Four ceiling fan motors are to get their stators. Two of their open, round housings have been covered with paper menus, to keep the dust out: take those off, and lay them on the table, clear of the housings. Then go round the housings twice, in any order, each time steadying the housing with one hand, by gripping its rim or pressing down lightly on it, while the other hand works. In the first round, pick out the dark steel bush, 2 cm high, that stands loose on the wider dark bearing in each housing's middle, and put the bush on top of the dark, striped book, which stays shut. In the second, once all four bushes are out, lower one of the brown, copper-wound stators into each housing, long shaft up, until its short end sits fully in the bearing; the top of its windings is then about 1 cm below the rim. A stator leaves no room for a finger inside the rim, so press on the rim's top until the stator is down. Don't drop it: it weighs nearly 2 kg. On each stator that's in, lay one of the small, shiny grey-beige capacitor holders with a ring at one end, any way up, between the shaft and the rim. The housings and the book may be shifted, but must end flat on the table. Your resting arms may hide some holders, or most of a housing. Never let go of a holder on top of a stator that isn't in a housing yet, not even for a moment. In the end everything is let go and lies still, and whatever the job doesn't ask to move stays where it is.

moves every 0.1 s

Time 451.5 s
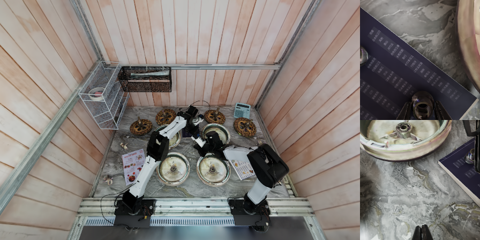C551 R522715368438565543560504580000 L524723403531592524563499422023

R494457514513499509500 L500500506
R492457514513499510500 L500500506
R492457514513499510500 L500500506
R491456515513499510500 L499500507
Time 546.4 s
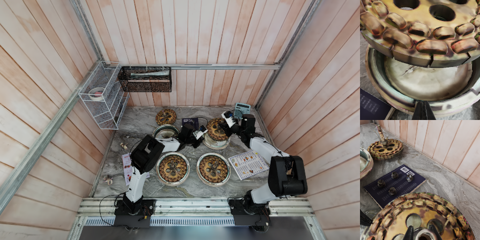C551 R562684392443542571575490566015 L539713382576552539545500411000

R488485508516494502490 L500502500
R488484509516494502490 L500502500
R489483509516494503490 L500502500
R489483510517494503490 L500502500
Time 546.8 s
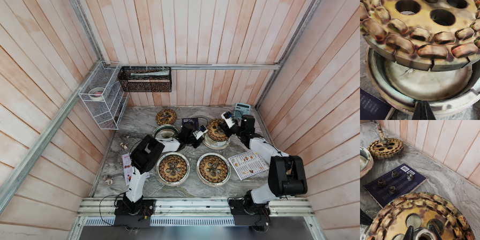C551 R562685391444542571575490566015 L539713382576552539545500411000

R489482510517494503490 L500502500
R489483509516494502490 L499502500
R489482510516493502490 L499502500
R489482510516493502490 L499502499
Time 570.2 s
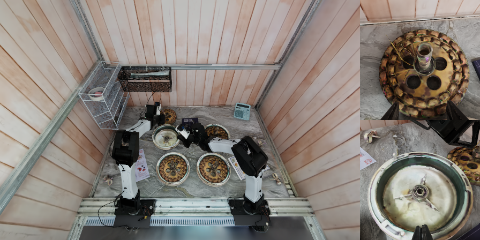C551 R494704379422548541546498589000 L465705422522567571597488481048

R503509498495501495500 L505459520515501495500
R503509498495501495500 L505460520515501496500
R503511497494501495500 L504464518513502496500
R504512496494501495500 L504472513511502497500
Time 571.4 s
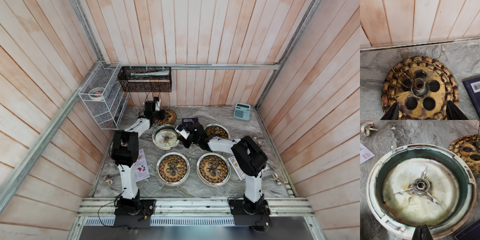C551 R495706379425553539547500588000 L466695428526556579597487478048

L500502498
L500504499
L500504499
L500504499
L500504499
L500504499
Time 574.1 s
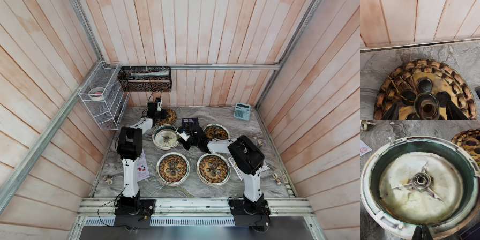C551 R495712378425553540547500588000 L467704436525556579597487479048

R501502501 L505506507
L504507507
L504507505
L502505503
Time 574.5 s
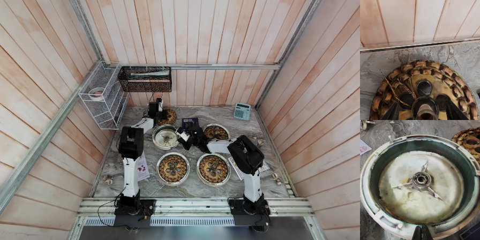C551 R495712378425553540547500588000 L468707437525556579597487479048

L500500502
L500497502
L499497501
hold
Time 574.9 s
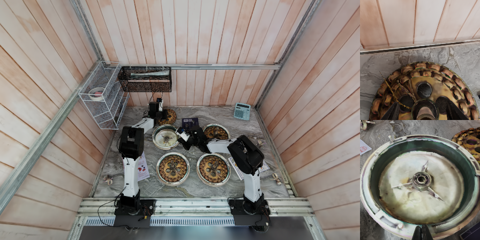C551 R495712378425553540547500588000 L468706438524555580597487479048

hold
hold
L499501499500500500460
L500501499500501500460
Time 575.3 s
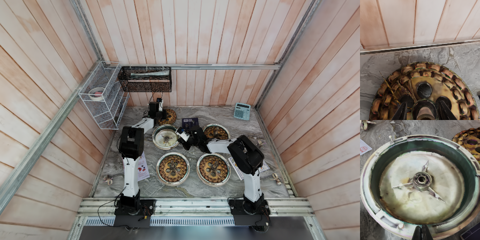C551 R495712378425553539547500589000 L469706438525555580597487479023

L500501499500501500469
L498502499499500500486
L498501499499500500486
L499502499499500500486
L500487504504500499490
L501472508509500498490
L502457512514501497490
L503442516518501496490
L503443515518501496490
L503443515518501496490
L503444515518501496490
L503444515518501496490
L503443515518501496490
L503444515518501496490
L503445515518501497490
L503446516518501497490
L503447516519500497490
L503447516519500497490
L503447517520500497490
L502448517520500497490
L502448518521500497490
L502448518521500497490
L502448518521500497490
L502448518521500497490
L502448518521500497490
L502449518521500497490
L502449518521500497490
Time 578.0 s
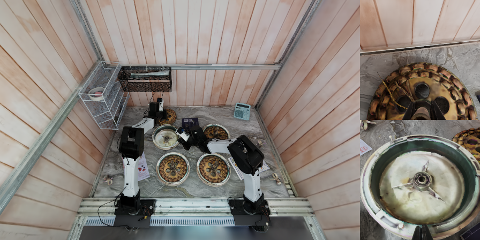C551 R495712378425553539547500589000 L469706438525555580597487478014

L502449518521500497490
L503450517521500497490
L502450517520500497490
L503450518520500497490
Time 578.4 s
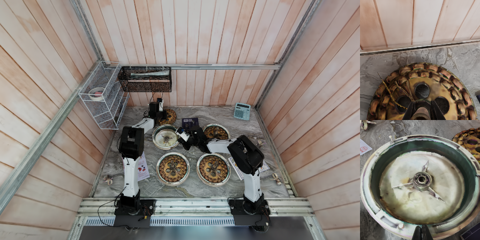C551 R495712378425553539547500589000 L469706438525555580597487478014

L503451518520500497490
L503451518520500497490
R501500501 L501451519520499497490
R501500502 L498451520520499497490
L495452522520498498490
R501501501 L492452524520498498490
R501501502 L489452526520497498490
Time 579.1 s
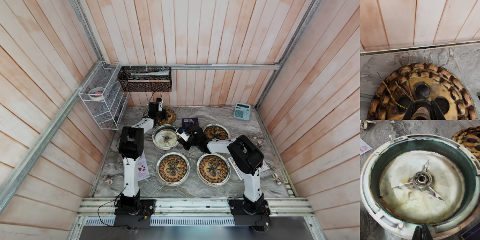C551 R495713378425553539546500589000 L468706438525555580597487479014

R501501501 L487452527520497498490
R501502501 L485451528520496498490
R501502501 L482451529520496498490
R501502501 L480451528520495498490
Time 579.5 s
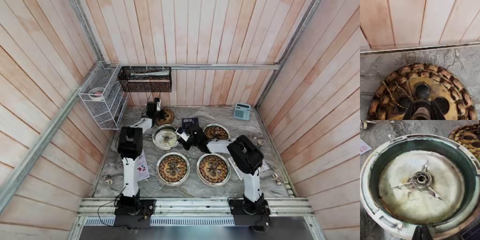C551 R495713378425553539547500589000 L465706439523555580597487481014

R501503501 L478451528520495499490
R501503500 L478451526520495499490
R501504500 L478451523520495499490
R502505500 L479452520521496500490
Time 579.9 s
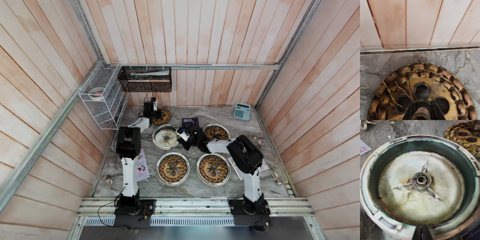C551 R495713379424552539546500589000 L457706440519555581598486486014

R502505500 L481452518521496500490
R502505499 L486452515521497500490
R502505499 L490453513520498500490
R502505499 L492452513521498500490
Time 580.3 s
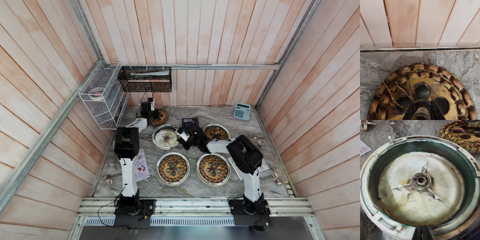C551 R494713379424552540546500589000 L453706439517555582598487489014

R502505499 L491452513521498500490
R502505499 L491452513521498500490
R503505499 L491452514521498500490
R502505499 L493452516521499500490
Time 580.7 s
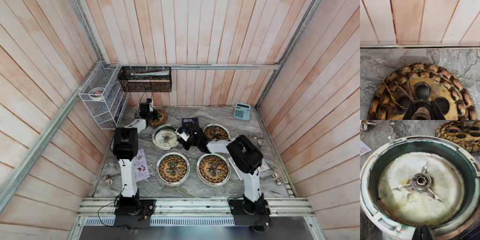C551 R494713379424552540546500589000 L451706437516555582599487490014

R502505499 L495452518521499500490
R502505499 L497452519521499500490
R502505499 L498451519521500500490
R502505499 L498451519521500500490
R502505499 L499451519521500500490
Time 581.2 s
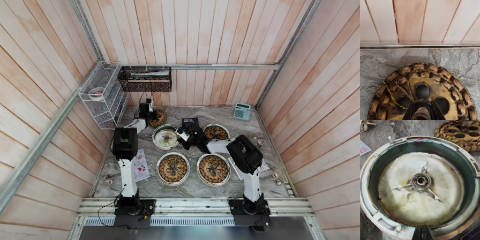C551 R494713379424552540546500589000 L450706437515555582599487490014

R502505499 L499452519521500500490
R502505499 L501452519521500500490
R502505499 L504454519521500499490
R502505499 L505456519520501499490
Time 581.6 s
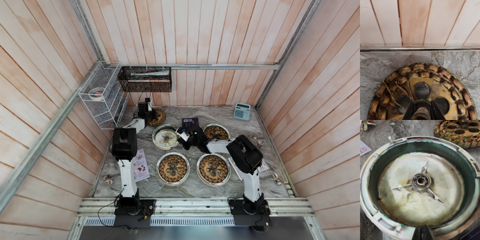C551 R494713379424551540546500589000 L448703437514554583599488491014

R502504499 L505460519520501499490
R502505499 L504463519519501499490
R502504499 L504464519519501499490
R502504499 L503464519519501499490
R502504499 L502464519519501499490
R502504498 L502464519519500499490
R502504498 L502464519519501499490
R502504498 L502464519519500499490
R502504498 L502464519519500499490
R501504498 L502464519519500499490
R501504498 L502464519519500499490
R501503499 L502459519519500499490
R501503499 L502455519520500499490
R501503499 L502447519520500499490
R501503499 L502438519520500499490
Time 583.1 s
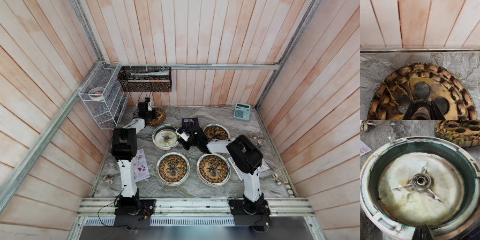C551 R494713379424551540546500589000 L448703437514554583599488491014

R501503499 L500421518521502500490
R501503499 L500420519522502500490
R501503499 L500419521524502500490
R501503499 L502420523526502500490
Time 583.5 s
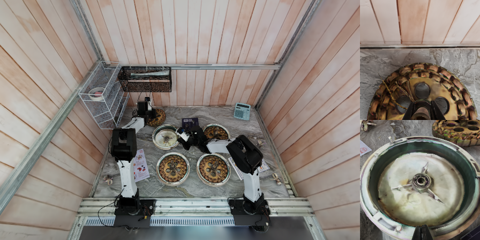C551 R494713379424551540546500589000 L449701435515557581599488491014

R501503499 L502425524526502500490
R501503499 L501430523524502501490
R501503499 L499419520525504502490
R501503499 L499426518523503501490
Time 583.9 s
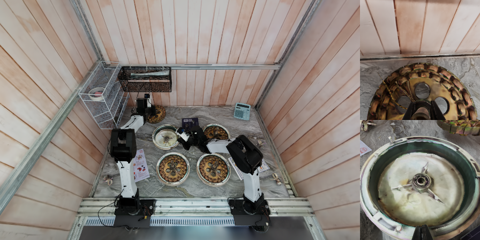C551 R494713379424551540546500589000 L449693437516553583599489488014

R501502499 L500423510522505502490
R501503499 L500423505521507503490
R501503499 L504431496518509505490
R501502499 L507438490517510505490
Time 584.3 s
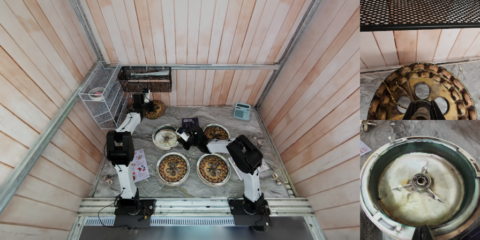C551 R494713379424551540546500589000 L450678434520549585598491482014

R501503499 L513449485517511506490
R501503499 L518460482516513505490
R501503499 L522475478515514505490
R501503499 L523490476513514505490
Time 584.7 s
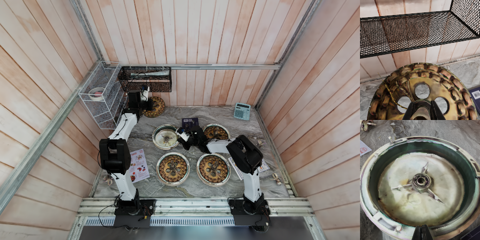C551 R494713379424551540546500589000 L452665424526544586596497472014

R501503499 L526503475510514506490
R501503499 L529509477510514506490
R501503499 L532509478510515506490
R501502499 L532506478512515505490
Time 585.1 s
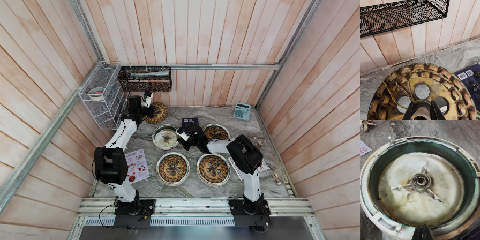C551 R494713379424551540546500589000 L459667411533547581592501461014

R501503499 L531504479513515504490
R501503499 L530502480515514504490
R501503499 L530506485515513503490
R501503499 L530510490515512502490
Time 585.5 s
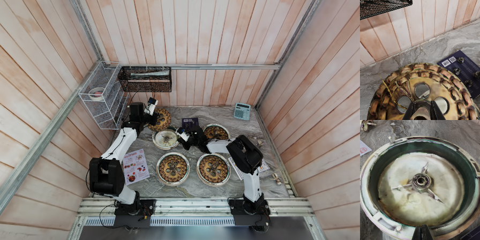C551 R494713379424551540546500589000 L466668398540549578587505452014

R501503499 L524509502515509501490
R501503499 L524511509515507499490
R501503499 L522509514516505498490
R501503499 L521506516517503498490
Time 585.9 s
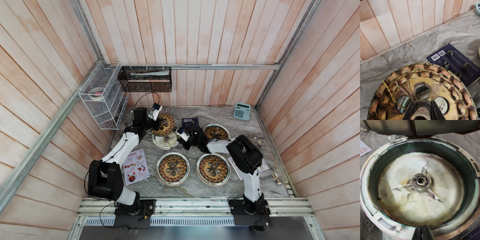C551 R494713379424551540546500589000 L471674393545550575584505446014

R501503499 L519503516517502498490
R501503499 L516501517517501497490
R501503499 L513499519516500497490
R501503499 L509497520516499497490
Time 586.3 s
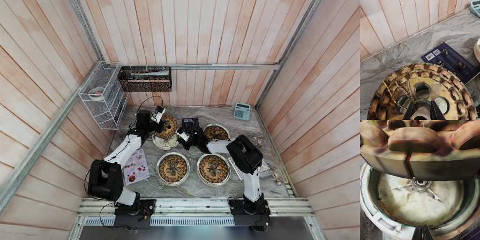C551 R494713379424551540546500589000 L475676392546549574583505445014

R501503499 L508498521516499497490
R501503499 L507500520516499497490
R501503499 L507501520515499497490
R501503499 L507502519514500497490
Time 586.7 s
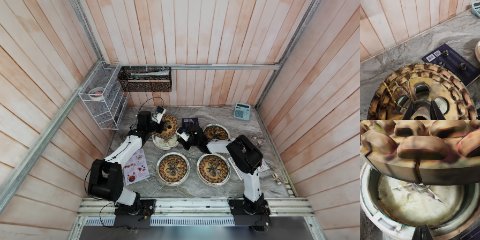C551 R494713379424551540546500589000 L475677392546548575584506445014

R501503499 L506501519514500497490
R501503499 L506501519514500497490
R501503499 L507501520514500498490
R501502499 L507501520514500498490
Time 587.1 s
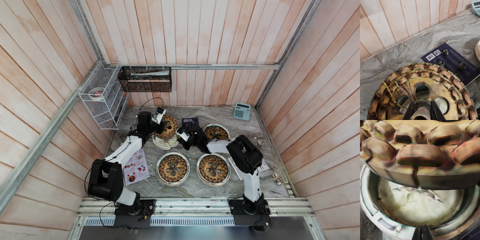C551 R494713379424551540546500589000 L475678392546548575584506445014

R501503499 L506500520514500498490
R501503499 L506500520514500497490
R501502499 L506501520514500497490
R501503499 L506501519514500498490
R501503499 L506499520513500498490
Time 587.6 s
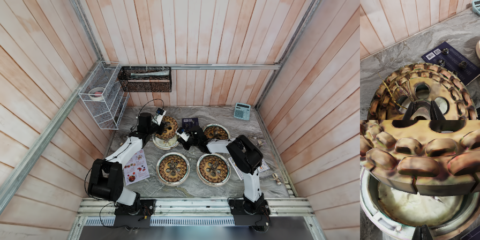C551 R494713379424551540546500589000 L475681391545548575584506446014

R501502499 L506493521514500497490
R501503499 L506484524516500497490
R501503499 L505475524518500496490
R501503499 L505465523521500496490
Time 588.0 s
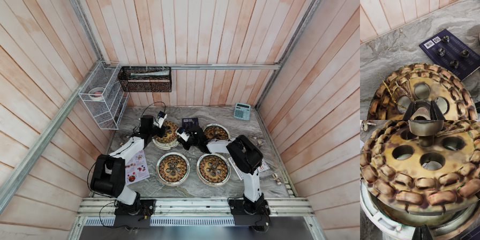C551 R494713379424551540546500589000 L476689391544554572584504445014

R501503499 L505456523523500495490
R501503499 L506452522524501494490
R501502499 L506451522524501494490
R501503499 L506452522523501495490
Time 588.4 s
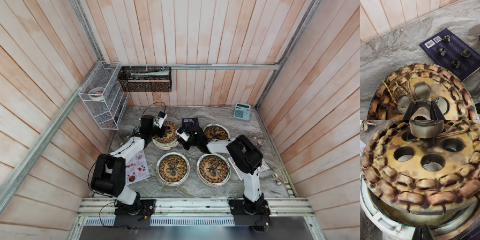C551 R494713379424551540546500589000 L476689391544554572584504446014

R501503499 L506453521523501495490
R501503499 L506454521523501495490
R501502499 L506454521523501495490
R501503499 L506458519521501495490
R501503499 L506462516520501495490
R501502499 L507464515520501495490
R501503499 L507467516519501496490
R501503499 L507469516518501496490
R501502499 L506468517519500496490
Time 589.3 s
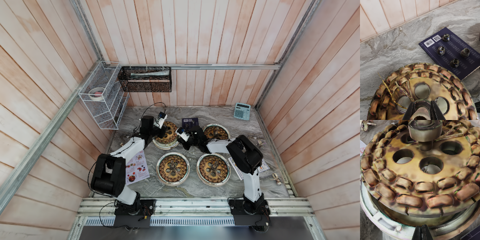C551 R494713379424551540546500589000 L476690391544554571584504445014

R501503499 L506469518518500496490
R501502499 L505472518517500496490
R501503499 L505473519517500496490
R501503499 L505474519517500496490
R501503499 L505474519517500496490
R501503499 L505473519517500496490
R501503499 L505472519517500496490
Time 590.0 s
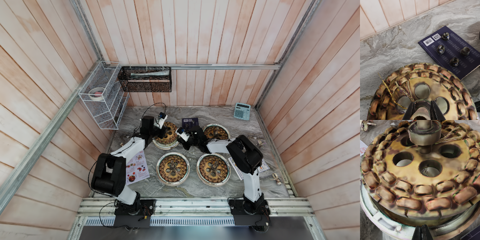C551 R494713379424551540546500589000 L476691390544555571584503445014

R501503499 L505471519518500496490
R501503499 L505470519518500496490
R501503499 L505468519518500496490
R501503499 L506465520519500496490
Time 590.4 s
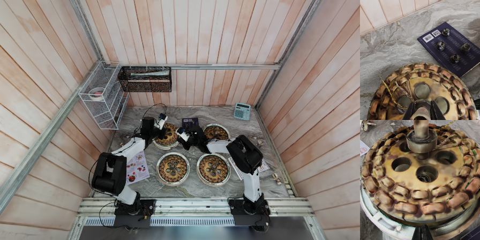C551 R494713379424551540546500589000 L476694390544557570583503445014

R501503499 L506461521520500495490
R501502499 L505460521520500495490
R501503499 L504460521520500495490
R501503499 L504460521520500495490
R501503499 L504461522520500495490
R501503499 L503462522520500496490
R501503499 L504463522519500496490
R501503499 L504464522519500496490
R501502499 L504467523518499496490
R501503499 L504470523517499496490
